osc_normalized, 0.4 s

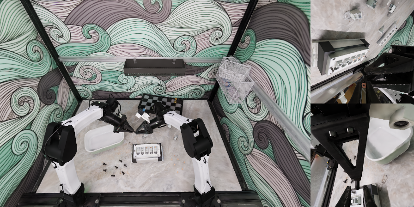R 323 33 151, -28 89 -36, 81 2 -59, 18. L 325 68 161, -14 -76 -64, 46 -62 64, 7. Camera -123 -65 854, 69 -1 -72, 0 -100 1

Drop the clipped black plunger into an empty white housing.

[-0.158, -0.263, -0.023, -0.331, 0.119, -0.266, 0.58, -0.121, -0.055, -0.001, 0.356, -0.205, -0.068, 1.00]
